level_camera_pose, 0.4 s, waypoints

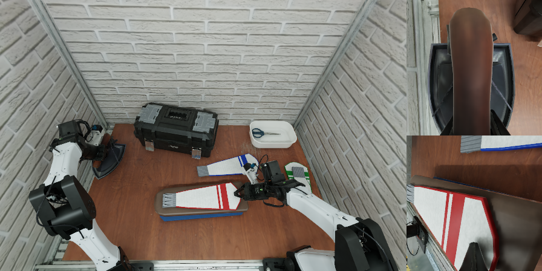R 160 768 308, -71 69 15, 70 67 25, 0. L -441 724 472, 3 88 47, 100 0 -7, 27. Camera 864, 2 78 63, 100 -2 0
R540692327429569515570567525000 L390681368503588547600500493027

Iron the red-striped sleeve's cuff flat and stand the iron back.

R541694326432572513573565523000 L419664350519590540591499458000
